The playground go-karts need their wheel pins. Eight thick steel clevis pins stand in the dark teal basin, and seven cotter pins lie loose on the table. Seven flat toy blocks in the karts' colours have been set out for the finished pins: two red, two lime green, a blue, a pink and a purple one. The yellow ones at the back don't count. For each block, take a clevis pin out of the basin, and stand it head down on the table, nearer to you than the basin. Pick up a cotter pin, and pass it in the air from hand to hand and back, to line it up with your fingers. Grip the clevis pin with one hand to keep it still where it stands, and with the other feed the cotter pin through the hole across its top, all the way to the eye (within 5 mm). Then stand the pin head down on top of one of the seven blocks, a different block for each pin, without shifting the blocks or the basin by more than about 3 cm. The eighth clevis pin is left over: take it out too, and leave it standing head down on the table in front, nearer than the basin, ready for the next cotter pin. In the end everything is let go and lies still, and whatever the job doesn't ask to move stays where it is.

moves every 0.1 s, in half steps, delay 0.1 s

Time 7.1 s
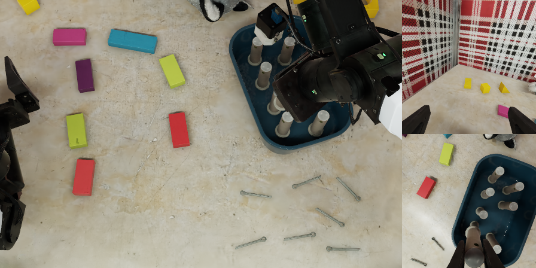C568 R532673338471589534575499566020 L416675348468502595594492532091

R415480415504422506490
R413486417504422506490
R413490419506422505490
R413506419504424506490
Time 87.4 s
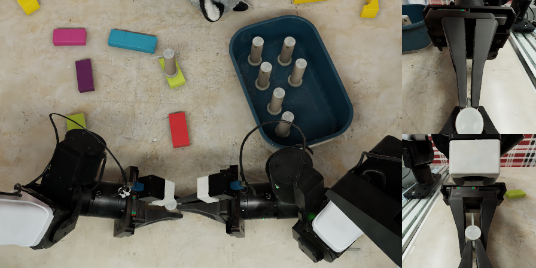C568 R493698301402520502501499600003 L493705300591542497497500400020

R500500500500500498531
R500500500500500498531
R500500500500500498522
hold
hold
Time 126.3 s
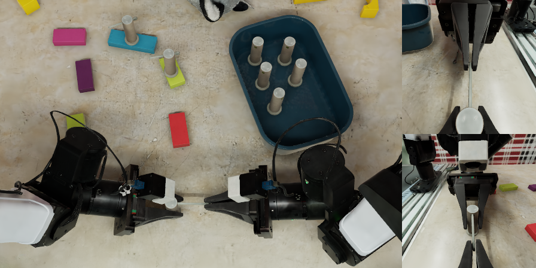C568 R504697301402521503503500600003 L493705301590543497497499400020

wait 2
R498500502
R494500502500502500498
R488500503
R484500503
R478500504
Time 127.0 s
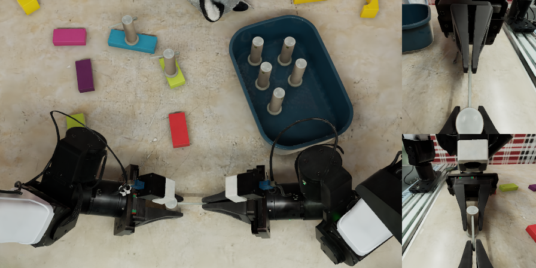C568 R503697301402521503503500600003 L493705301590543497497499400020

R476500504
R474500504
R474500504
R474500504
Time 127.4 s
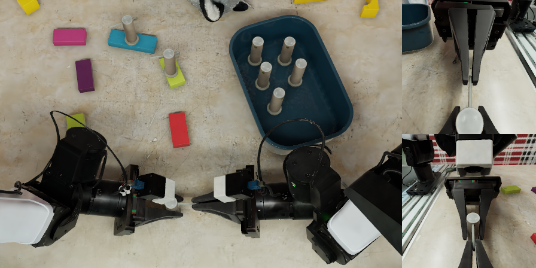C568 R499697301402521503503499600003 L493705301590543497497499400020

R474500502
R478498502
R482498503
R490500503500500500498
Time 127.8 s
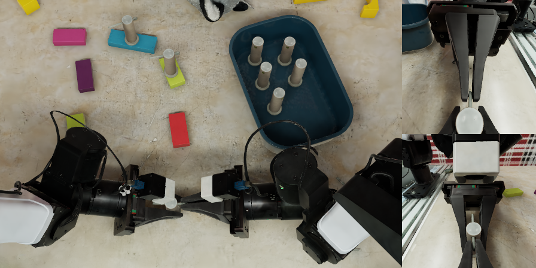C568 R494697301402521503503499600003 L493705301590543497497499400020

R492502501
R496502500
hold
hold
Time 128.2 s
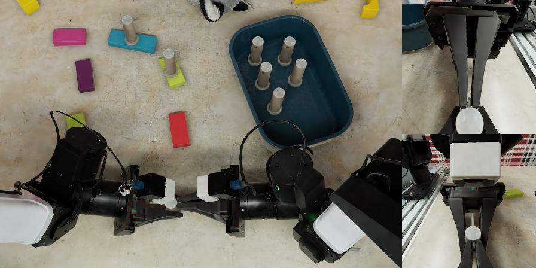C568 R493697301402521503503499600003 L493705301590543497497499400020

hold
R498500500500500500531
R498500500500500500531
R500500500500500500522
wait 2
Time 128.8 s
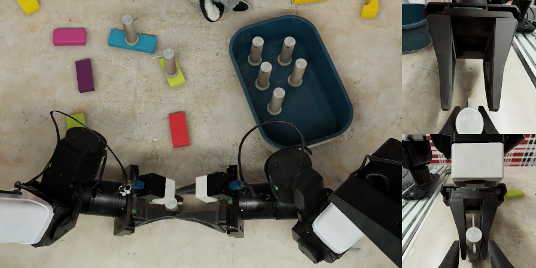C568 R493697301402521503503499600032 L493705301590543497497499400020

hold
R515506493496496498500
R529514484494492495500
R561522485477498486500
R588528491464508475500
R587476507462522473500 L498500494494500502490
R572432516462530475500 L493500487488500505490
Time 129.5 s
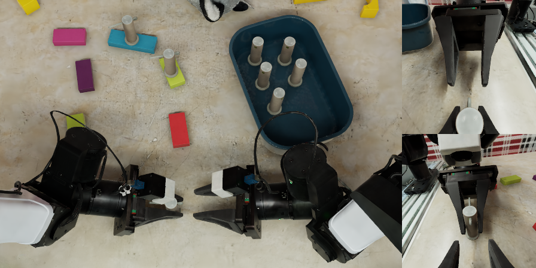C568 R502699302404528506508509599032 L493705301590543497497499400020

R555418534460542473500 L493476487490502505490
R553436552451554466500 L493456489494504502490
R556484570438566459500 L485442509500502500490
R563516575432572454500 L476440524502502498490
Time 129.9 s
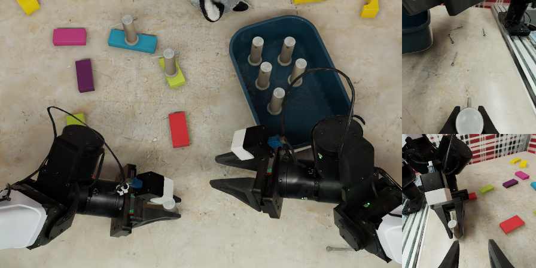C568 R508679311408533522528515595032 L492700300590544496497498400020

R568540575430578452500 L456462548498496498490
R570542574434580453500 L445480559494496499490
R570540572442582453500 L437494567492492499490
R572536570448582454500 L436504570492492499490
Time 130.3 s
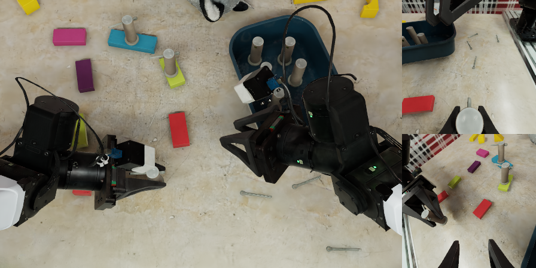C568 R514679325428558539563530571032 L485692312590543505504503400020

R570528568456582454500 L437508565490492497490
R570522568462580453500 L439506565492490495490
R566516569468576453500 L441504563492490495490
R568514569474572452500 L443502563493488493490
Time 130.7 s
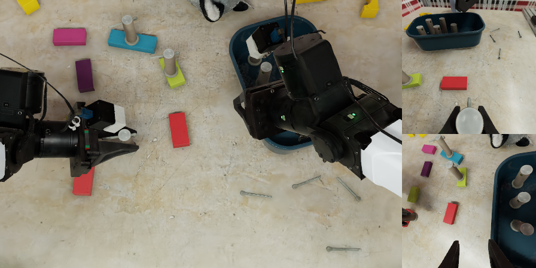C568 R521681339459578548590526535032 L474692327588545514515502401020

R565510579480566456500 L445502565493488493490
R560506587487560461500 L445502565493486493490
R551518578491548469500 L445502567491486493490
R546530566494538474500 L445502567491486491490
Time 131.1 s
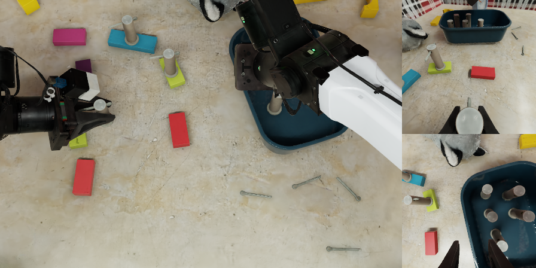C568 R524681355488586550599511505032 L464692340586545524526503403020

R545540530492526479500 L446504569491486491490
R539542507493516483500 L443506567491486491490
R530524494493510489500 L444506569491486491490
R523512492495506492500 L442506569489486491490
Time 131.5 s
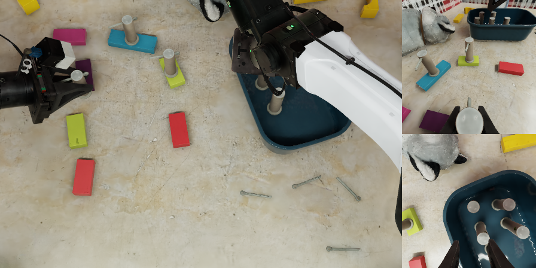C568 R528687362501588548600503493032 L453692354583545533536504407020

R521510492495504492500 L440508573489486489490
R519510490495504492500 L438510573489486489490
R521510492495504492500 L440512571489488489490
R519510490495504492500 L444512569489490489490
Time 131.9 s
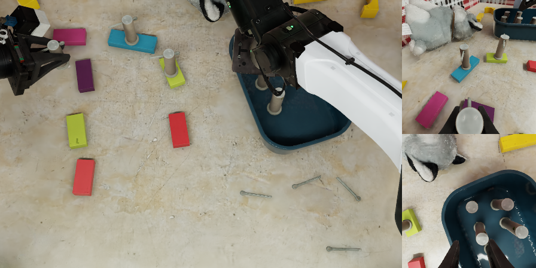C568 R528687362501587548600503492032 L442692368580544541544504410020

R517510491495502492500 L455510558489494491490
R513508491496502494500 L462512547491496491490
R510506495 L474512528491498491490
R506502498 L483514517491500491490
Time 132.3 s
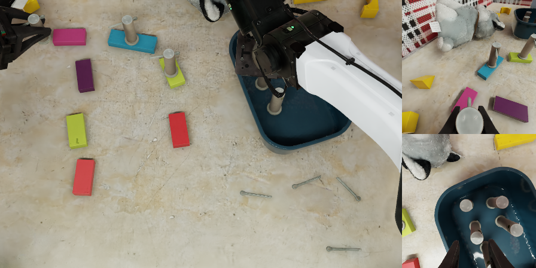C568 R530688361504588547600500491032 L434691380577544546549505413020

L492516505489502491490
L500516498491504491490
L503516494491504491490
L503516492493504491490
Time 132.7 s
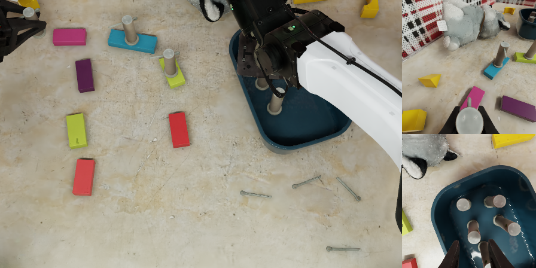C568 R531688361505588546600499490032 L432692382577544546550504413020

L503516492493504491490
L501514494493504491490
L501512494495502492490
L502506496498502494490
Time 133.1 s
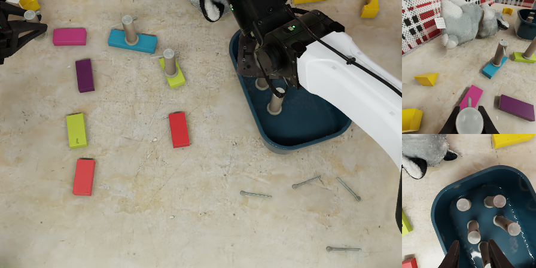C568 R531688361505588546600499490032 L432693381578544545549500413020

L502498498
L502498498
hold
hold
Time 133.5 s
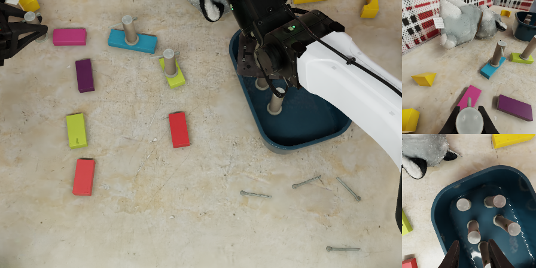C568 R531688361505588546600499490032 L432693381579542544549499413020

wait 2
R497508508504498504500 L505502508500498500490
R495516514508498505500 L507500515500496500490
R499540512504498504500 L524504524
R501554510502500502500 L541506533
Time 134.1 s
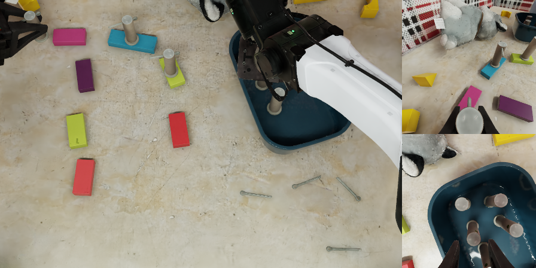C568 R531691360505588547600499491032 L432693381579542544549499413020

R501550508 L555514534502498502490
R499544506 L563522535502500504490
R497522508 L542530527
R493504513 L522536520501496506490
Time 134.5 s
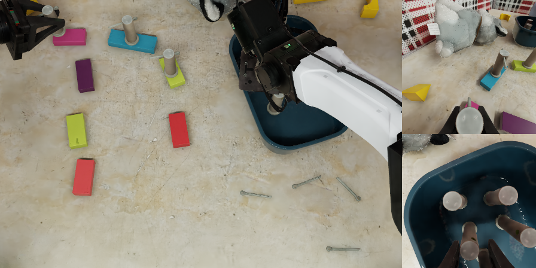C568 R532699359506589545600498490032 L441695385581540543547498412020

R493498515 L505534514501494506490
R495500510 L497530510501494506490
R497500508 L497526508499494506490
R499502506 L498526504499494506490
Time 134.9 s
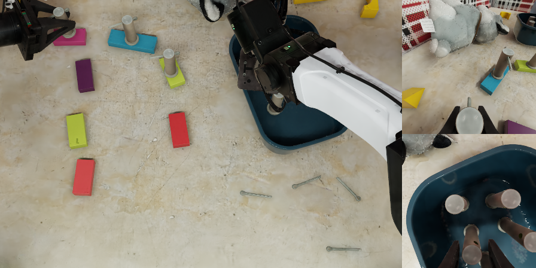C568 R532699360505588547600499490032 L443698386581540542547499411020

R498502504 L498522504499494506490
L498518504499494506490
L498518504499494506490
L498516504498494504490
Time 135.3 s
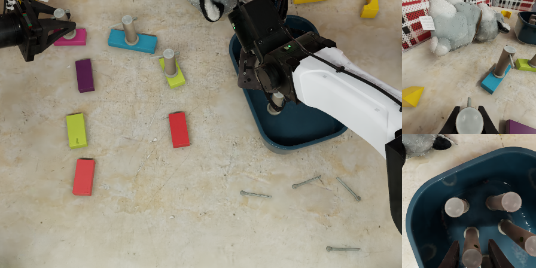C568 R532699361505588547600500490032 L443699386581540542547499412020

L498516504498494504490
L498516502498496504490
L500514502498496504490
L500510502
